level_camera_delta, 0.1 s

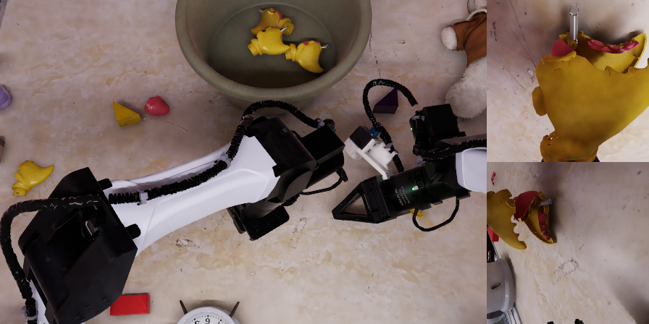R 126 801 249, -81 58 -12, 52 79 32, 14. L -38 777 246, -28 95 10, 50 23 -84, 21. Camera 850, -4 92 39, 100 4 0

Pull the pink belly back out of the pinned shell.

R500500500500500500499 L503506498497501498489
